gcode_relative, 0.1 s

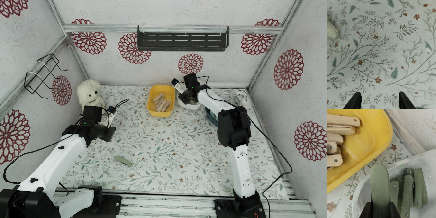R 575 -88 100, 63 21 -75, 66 -65 37, 22. L 297 292 137, 56 -2 -83, -33 -92 -21, 45. Camera -102 6 792, 63 3 -77, 3 -100 -1

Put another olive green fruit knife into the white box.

T1 G91 G1 X9.9 Y-10.2 Z-3.0 A-0.5 B-0.7 C-0.4 S0.0
T2 G91 G1 X0.0 Y0.0 Z0.0 A0.0 B0.0 C0.0 S46.0
